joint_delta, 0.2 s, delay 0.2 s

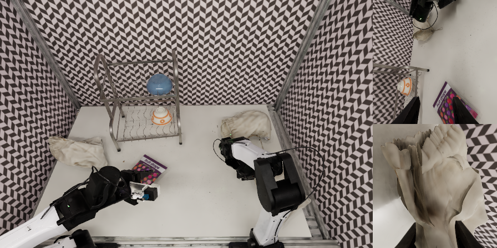R joints 14 102 62 -66 43 31, 267 -355 77, -4 -72 -69, -16 -68 72, 47. L joints -52 47 39 -22 -2 55, 194 75 217, 56 -66 -50, -70 -6 -71, 40. Camera -112 -52 889, 63 0 -78, -1 -100 -1

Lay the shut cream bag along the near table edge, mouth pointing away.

R500498499498499494540 L500500500500500500501
